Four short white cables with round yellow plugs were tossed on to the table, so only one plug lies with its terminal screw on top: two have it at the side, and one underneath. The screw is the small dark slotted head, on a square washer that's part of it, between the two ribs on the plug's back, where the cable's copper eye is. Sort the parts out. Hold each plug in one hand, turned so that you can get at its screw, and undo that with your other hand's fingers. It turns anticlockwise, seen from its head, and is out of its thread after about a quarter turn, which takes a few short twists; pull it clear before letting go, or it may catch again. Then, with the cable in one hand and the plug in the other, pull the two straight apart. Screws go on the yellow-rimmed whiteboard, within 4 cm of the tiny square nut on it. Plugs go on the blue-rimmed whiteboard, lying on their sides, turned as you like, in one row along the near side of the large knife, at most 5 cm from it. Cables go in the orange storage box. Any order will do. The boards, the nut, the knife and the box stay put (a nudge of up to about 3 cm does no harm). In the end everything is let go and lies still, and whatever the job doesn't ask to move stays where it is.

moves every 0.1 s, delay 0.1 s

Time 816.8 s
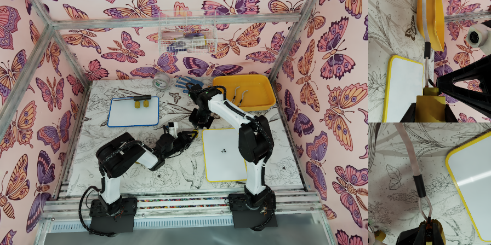C559 R517717372482598499591516462007 L516719366579519558522402503030

R498499501505472500494
R498499501505471500493
R498499501506471500494
R498499501506471500494
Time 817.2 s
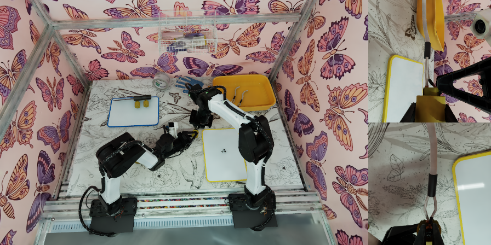C559 R516717372482598498597518486007 L516719366579519558522402503030

R498499501506471500493
R498499501506470499494
R497499501506470499494
R498499501505478499494
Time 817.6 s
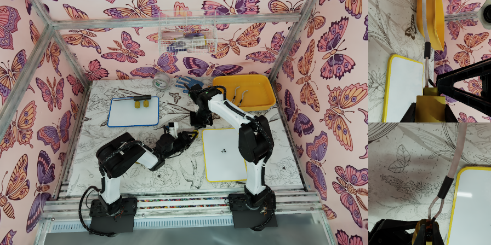C559 R516717372481598498598519511007 L516719365580520557522402503031

R498499501503485499494
R498500501502491499494 L500499502
R498500501502493499494 L500499502
R498500501501494499514 L500499502
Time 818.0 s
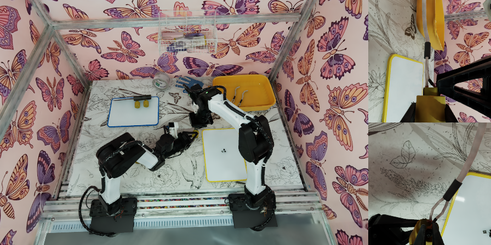C559 R516717372481598498596519520007 L516719365580520557522402503031

R498500501501495499508
R498500501501496499505
R497500500
R498501500
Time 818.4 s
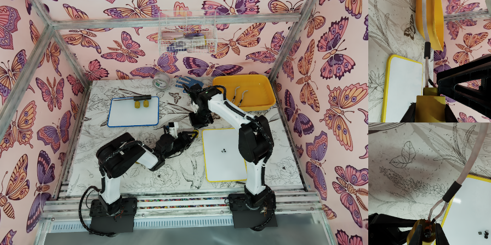C559 R516716372482598499595517525014 L516719365580519558521402502031

R498502500
R498502500
R500495499
R501489499
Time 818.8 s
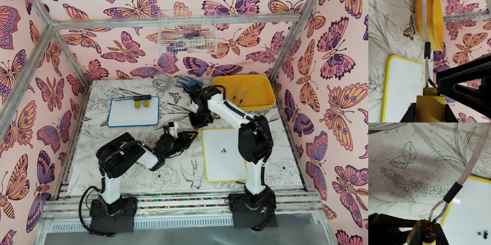C559 R516716372483598499595517525014 L516718366579519558521402502031

R505487498
R508488497 L499503499
R508492498495523501500 L498505498
R507492498491545501500 L498505498
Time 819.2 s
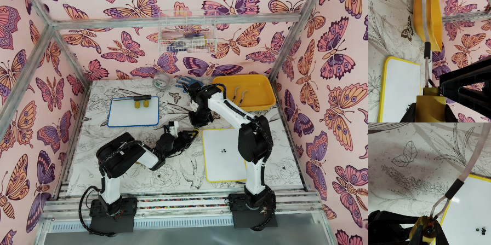C559 R516714372483599499596517523014 L516718366579518558521402502031

R506492498488564501500 L499505498
R505492498486574501500 L499504498
R504492500490557501500 L499504498
R504492501495538501500 L499504498
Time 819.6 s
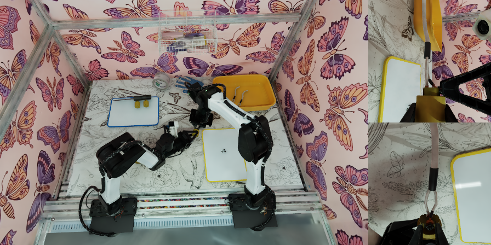C559 R517715371484599497593514466014 L516718366579518558521402502031

R503492502498522502500 L499504499
R503492503500513502500 L499503499
R503492504501508502500 L499503498
R503492504502506502500 L500503498
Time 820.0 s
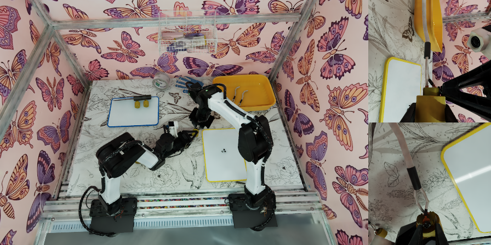C559 R517715370484599496587512452014 L516718366579518558521402502031

R502492504502504502500 L500503498
R502492504503502502500 L500502499
R502494504503501501500 L500501499
R501497503
